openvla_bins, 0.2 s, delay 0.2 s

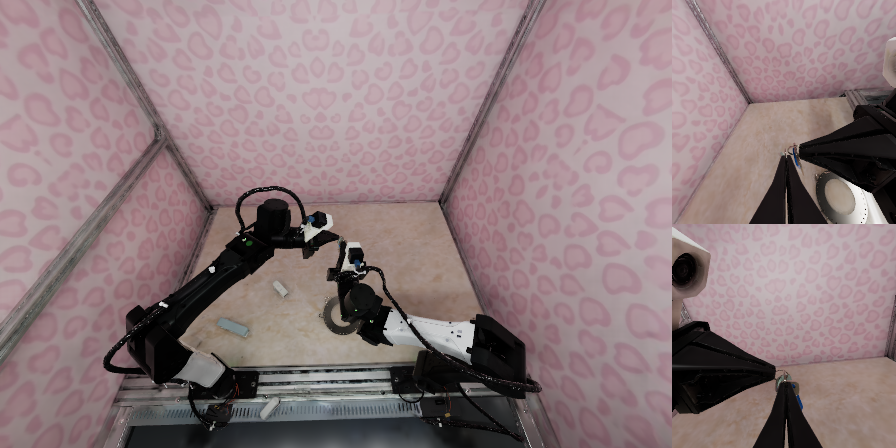R 21 64 687, -10 -84 53, 98 1 21, 2. L -6 38 692, 93 1 38, 17 87 -45, 1. Camera 888, -1 -63 -77

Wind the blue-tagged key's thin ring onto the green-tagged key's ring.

127 128 128 135 133 106 0 127 127 128 128 129 128 0
